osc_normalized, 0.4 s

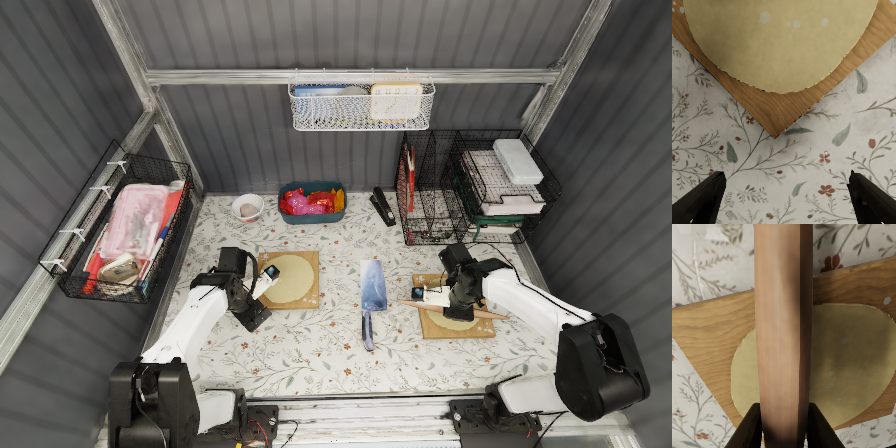R 244 -251 65, 14 -6 -99, 97 -20 15, 27. L 258 294 82, 27 -1 -96, -69 -70 -19, 88. Camera -117 65 882, 63 -1 -77, -2 -100 -1

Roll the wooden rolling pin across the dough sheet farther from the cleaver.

[-0.029, -0.111, -0.059, -0.011, -0.007, 0.140, 0.62, 0.000, 0.000, 0.000, 0.000, 0.000, 0.000, -1.00]
